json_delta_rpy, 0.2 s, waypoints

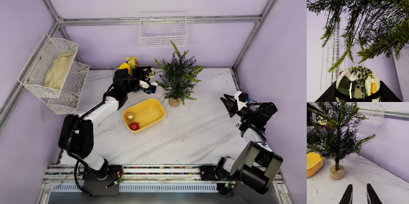R 317 -321 234, 76 65 -4, 64 -75 18, 19. L 449 58 283, 72 -68 -14, -13 7 -99, 56. Camera -128 16 908, 53 2 -85, 0 -100 -3

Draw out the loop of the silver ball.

{"right": {"rotation": {"roll": 0.1, "pitch": 0.1, "yaw": 0.0}}, "left": {"position": {"x": 4.3, "y": -3.8, "z": -10.3}, "rotation": {"roll": -5.5, "pitch": -3.7, "yaw": -3.0}, "grip": 0.56}}
